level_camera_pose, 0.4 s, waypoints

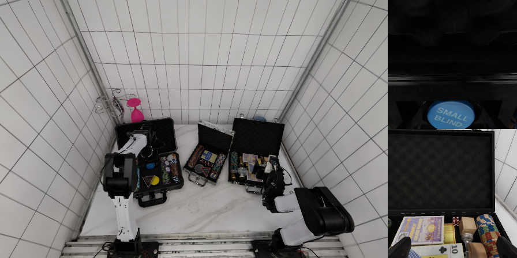R 403 767 472, 22 21 95, 98 -4 -21, 93. L -227 823 493, 0 100 1, 98 0 22, 65. Camera 877, 2 73 68, 100 -2 0
R601692368522521595598496479093 L443706373500600501598500522065

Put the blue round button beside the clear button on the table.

L443706373500600501598500522039
